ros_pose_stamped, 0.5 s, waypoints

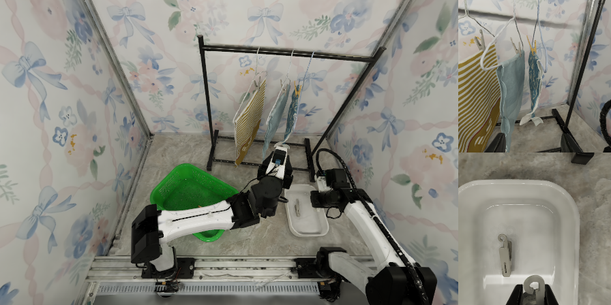R 239 -309 127, 39 0 -92, 0 -100 0, 15. L 259 -97 403, 93 -37 5, -37 -93 6, 43. Camera -119 76 893, 63 -1 -78, 0 -100 1
right_pose: {position: {x: 0.2394, y: -0.3086, z: 0.1270}, orientation: {x: 0.980, y: -0.001, z: 0.199, w: 0.002}}
right_gripper: {position: 0.0149}
left_pose: {position: {x: 0.2585, y: -0.0966, z: 0.4027}, orientation: {x: 0.682, y: -0.110, z: 0.706, w: 0.158}}
left_gripper: {position: 0.0429}

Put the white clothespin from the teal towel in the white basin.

right_pose: {position: {x: 0.2380, y: -0.3085, z: 0.1264}, orientation: {x: 0.981, y: -0.001, z: 0.196, w: -0.002}}
right_gripper: {position: 0.0000}
left_pose: {position: {x: 0.2585, y: -0.0966, z: 0.4025}, orientation: {x: 0.682, y: -0.110, z: 0.705, w: 0.158}}
left_gripper: {position: 0.0439}
